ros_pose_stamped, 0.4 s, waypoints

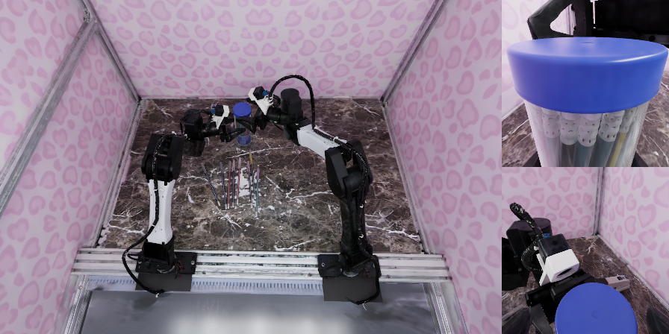R 496 48 210, 35 92 -16, 94 -35 3, 92. L 504 68 120, 23 -97 0, -97 -23 -1, 63. Camera -163 -3 963, 49 3 -87, 2 -100 -2
right_pose: {position: {x: 0.4961, y: 0.0483, z: 0.2095}, orientation: {x: -0.621, y: -0.442, z: -0.537, w: 0.361}}
right_gripper: {position: 0.0918}
left_pose: {position: {x: 0.5041, y: 0.0684, z: 0.1205}, orientation: {x: 0.554, y: -0.441, z: 0.555, w: 0.435}}
left_gripper: {position: 0.0628}

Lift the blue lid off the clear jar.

right_pose: {position: {x: 0.5059, y: 0.0585, z: 0.1955}, orientation: {x: -0.639, y: -0.426, z: -0.529, w: 0.360}}
right_gripper: {position: 0.0878}
left_pose: {position: {x: 0.5021, y: 0.0683, z: 0.1165}, orientation: {x: 0.562, y: -0.438, z: 0.545, w: 0.442}}
left_gripper: {position: 0.0214}
